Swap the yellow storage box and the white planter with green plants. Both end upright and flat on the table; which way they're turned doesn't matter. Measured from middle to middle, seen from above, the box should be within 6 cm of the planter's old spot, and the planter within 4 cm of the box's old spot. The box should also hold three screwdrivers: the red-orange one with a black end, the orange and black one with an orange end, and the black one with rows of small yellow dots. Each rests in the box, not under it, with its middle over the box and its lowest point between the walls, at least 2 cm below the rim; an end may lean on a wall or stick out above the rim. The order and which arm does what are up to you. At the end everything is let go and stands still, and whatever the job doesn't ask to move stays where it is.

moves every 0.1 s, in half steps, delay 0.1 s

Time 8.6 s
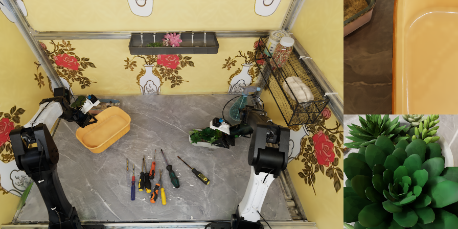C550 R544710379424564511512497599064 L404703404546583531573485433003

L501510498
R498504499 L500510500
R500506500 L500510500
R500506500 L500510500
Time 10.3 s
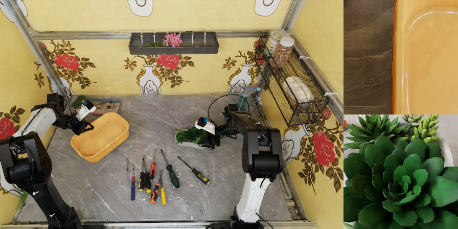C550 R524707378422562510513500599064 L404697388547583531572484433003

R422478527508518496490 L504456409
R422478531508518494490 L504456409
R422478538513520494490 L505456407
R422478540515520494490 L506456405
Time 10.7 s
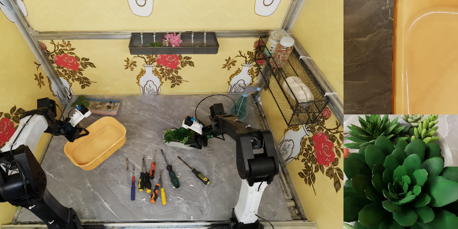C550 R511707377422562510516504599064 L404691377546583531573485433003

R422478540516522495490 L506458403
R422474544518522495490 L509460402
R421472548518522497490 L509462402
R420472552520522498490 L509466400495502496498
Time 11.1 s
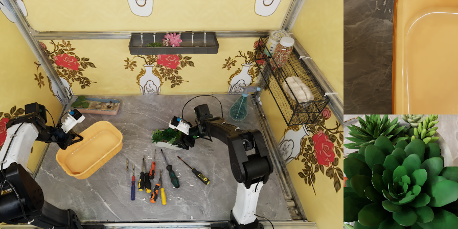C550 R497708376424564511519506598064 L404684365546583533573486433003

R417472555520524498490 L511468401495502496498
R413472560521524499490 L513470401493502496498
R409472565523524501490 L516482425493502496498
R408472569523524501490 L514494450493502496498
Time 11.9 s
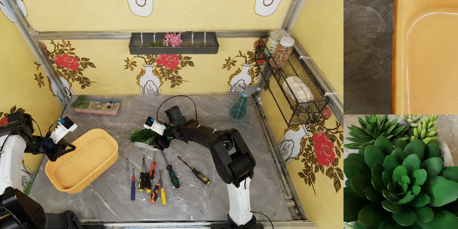C550 R471709376428568515527507596064 L404677350546583532572486432003

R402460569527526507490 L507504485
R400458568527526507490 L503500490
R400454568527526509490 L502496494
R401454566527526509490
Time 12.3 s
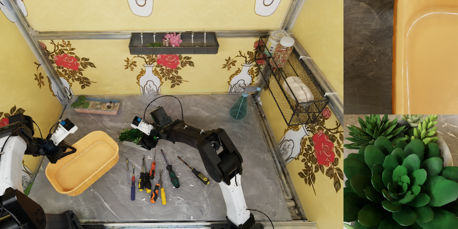C550 R457709377430569518531506595064 L405677349547583531572484433003

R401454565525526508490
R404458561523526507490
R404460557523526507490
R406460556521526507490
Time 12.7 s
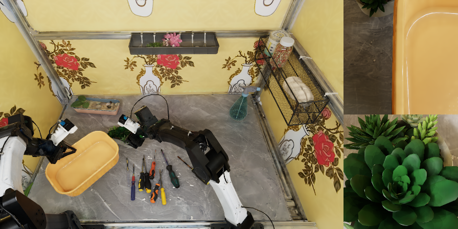C550 R441709380430568522534505594064 L405677348547583531572484433003

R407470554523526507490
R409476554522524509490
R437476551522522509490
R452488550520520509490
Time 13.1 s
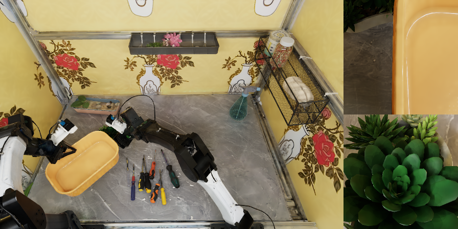C550 R429711381432569524537504593064 L405677348547583531572484433003

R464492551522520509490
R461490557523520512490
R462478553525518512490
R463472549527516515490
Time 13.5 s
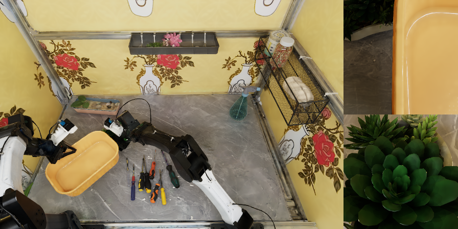C550 R427718381434571524539505592064 L405677348547583531572484433003

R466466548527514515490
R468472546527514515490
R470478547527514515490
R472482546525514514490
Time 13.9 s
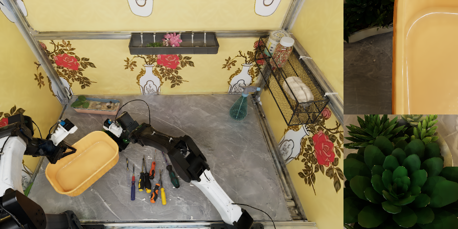C550 R426719381434571525539504592064 L405677348547583531572484433003

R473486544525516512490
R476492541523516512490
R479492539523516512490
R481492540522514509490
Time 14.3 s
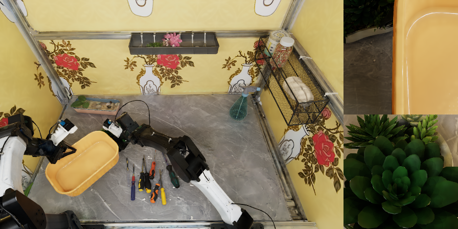C550 R425720382432569526539504592064 L405677348547583531572484433003

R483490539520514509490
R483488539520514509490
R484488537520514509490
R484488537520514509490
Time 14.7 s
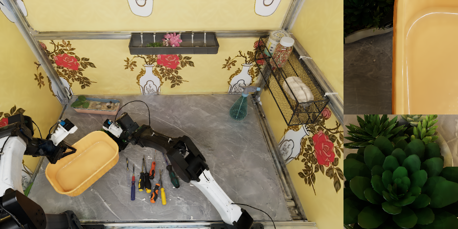C550 R424720383432568526539503592064 L405677348547583531572484433003

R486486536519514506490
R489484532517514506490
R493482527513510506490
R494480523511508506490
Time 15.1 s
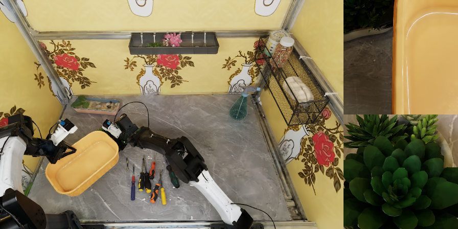C550 R423722385433566533543499590064 L405677348547583531572484433003

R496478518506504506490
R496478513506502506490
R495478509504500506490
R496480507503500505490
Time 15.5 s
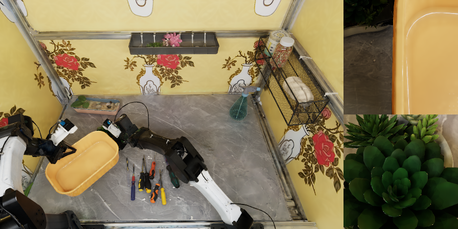C550 R423721387433565536545497589064 L405677348547583531572484433003

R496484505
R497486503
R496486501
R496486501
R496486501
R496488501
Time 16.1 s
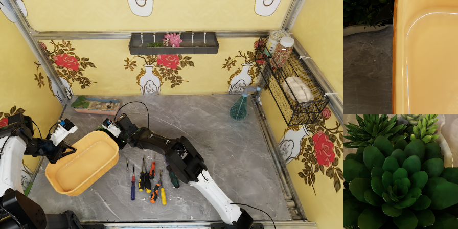C550 R422721387433564536545497589064 L405677348547583531572484433003

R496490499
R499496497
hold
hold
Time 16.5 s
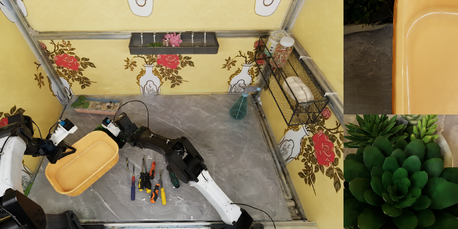C550 R421719387432564536545497589064 L405677348547583531572484433003

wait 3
R503506499
R503512499
R503516499
R501522498
R503520499500500500529
R503520499500500500529
R503522497499500497525
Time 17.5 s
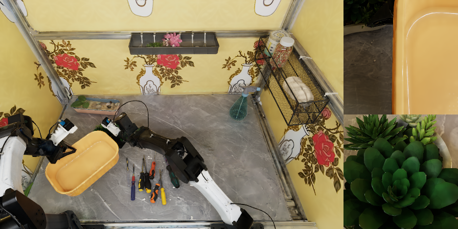C550 R420717388429560538544496590090 L405677348547583531572484433003

R514538490494500492500
R519548487492500487500
R521550488490500486500
R520550485490500486500
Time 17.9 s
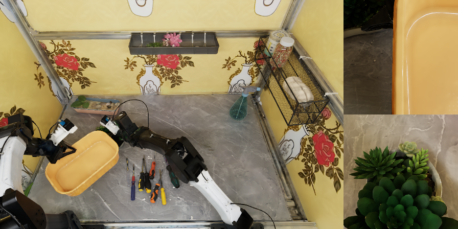C550 R419716389428558538544496590091 L405677348547583531572484433003

R532526479490500486500
R542498476493500489500
R550458474496500492500
R548406482
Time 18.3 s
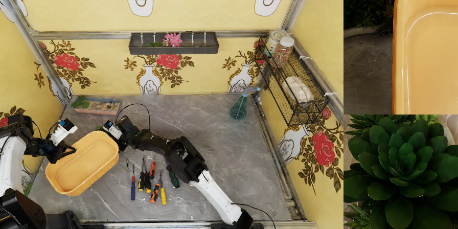C550 R426724383434567534544499590091 L405677348547583531572484433003

R552384488505502504500
R561396486504504501500
R574430480496504492494
R583462477492506485494
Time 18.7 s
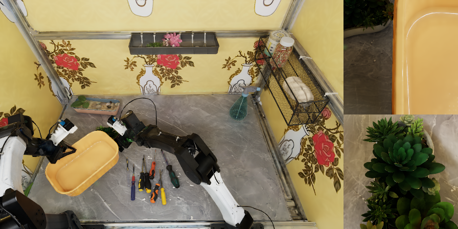C550 R433708382432564536545498589090 L405677348547583531572484433003

R590486475489506482488
R595498474488506479492
R597500475488506479487
R596498477490506480491
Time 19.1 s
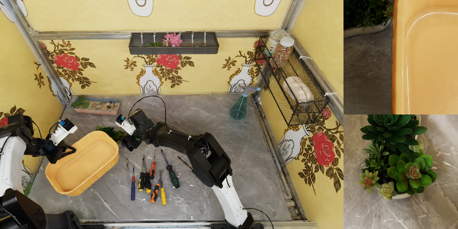C550 R446705377439571534548500588077 L405677348547583531572484433003

R597498475490506480487
R597498475490506480491
R597500475490506480487
R597502473490508480491
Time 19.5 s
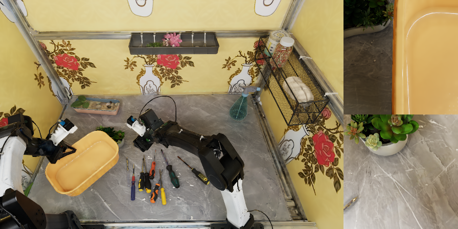C550 R462705373447579531552501586059 L405677348547583531572484433003

R600502472490506478487
R600502472490506478491
R599502473490506478494
R600506472488506477500
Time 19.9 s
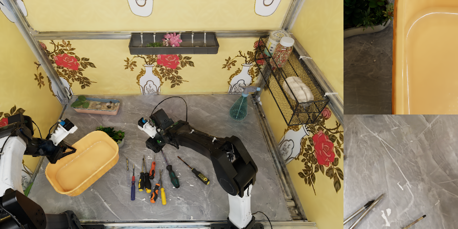C550 R475705370454584529555501584046 L405677348547583531572484433003

R600506470488506477500
R601508468487506477500
R604508466487506477500
R604506466487506477500
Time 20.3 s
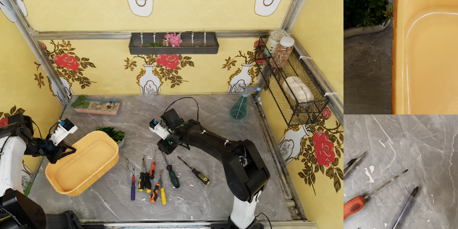C550 R491705366463589526559501581045 L405677348547583531572484433003

R605508463487504477500
R603508462487504475500
R603508460485504474500
R601508461485504476500
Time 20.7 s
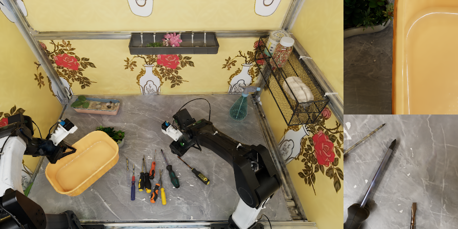C550 R505705362472593523563500578045 L405677348547583531572484433003

R603510460483504475500
R602510458483502475500
R575510463485500480500
R566514465487498483500
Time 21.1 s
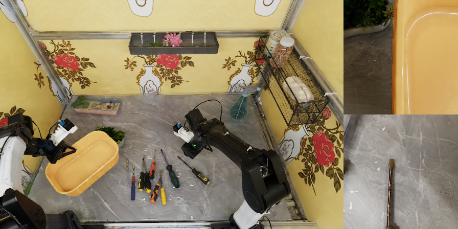C550 R519706359481596519566499575045 L405677348547583531572484433003

R559518467489498484500
R561520467489500484500
R550514474492500487500
R537516478493498489500
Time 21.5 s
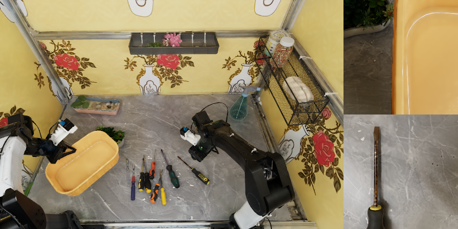C550 R526708356486598516567498575045 L405677348547583531572484433003

R527520481494498492500
R525522483494498492500
R521520488496498494500
R519518494497498495500
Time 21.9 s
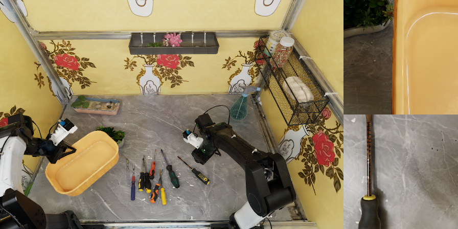C550 R529711354487598514566498575045 L405677348547583531572484433003

R517518493497498495500
R518518491497498495500
R515516492497498495500
R513512492497498495500
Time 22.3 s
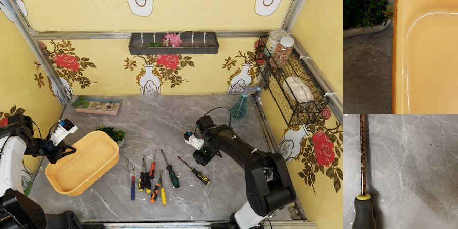C550 R530713354488598514566498575045 L405677348547583531572484433003

R511506493497498495500
R511504493496498494500
R511504493496498494500
R511504493496500494500
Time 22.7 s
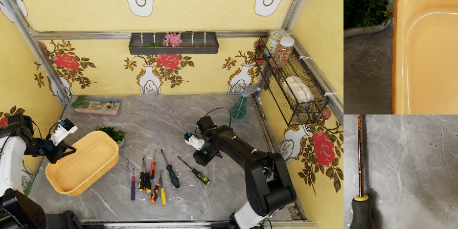C550 R530714354488598514566498575045 L405677348547583531572484433003

R509504492496500494500
R507504492
R504504493
R502502494
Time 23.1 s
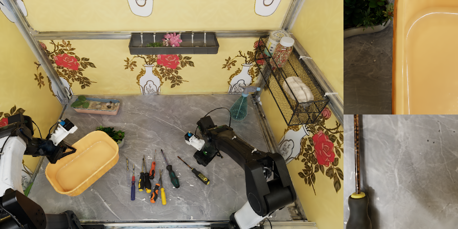C550 R531714354489598514566497575045 L405677348547583531572484433003

hold
hold
hold
hold
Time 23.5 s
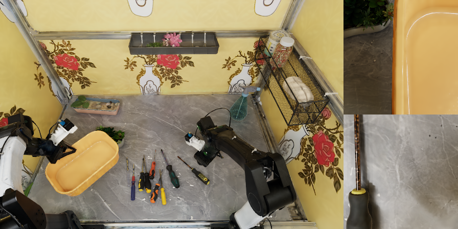C550 R532714353490599513566497575045 L405677348547583531572484433003

hold
R492502479499502502500
R487502456499506502500
R484508434499510502500
R480504426504514501500
R483518448506514502500
R488536471506514502500
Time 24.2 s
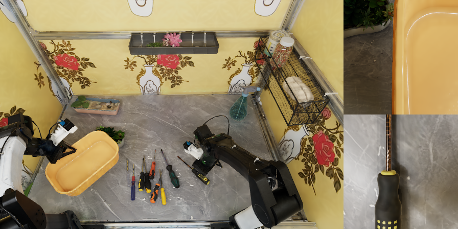C550 R530716342491599510567498574045 L405677348547583531572484433003

R494548494505512504500
R494548504507508504500
R492542510507506504500
R492538512507504504500
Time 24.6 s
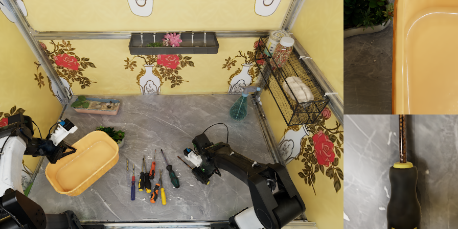C550 R530723339492599510570498571045 L405677348547583531572484433003

R492528512506502502500
R492522510506502502500
R494514506
R495510503
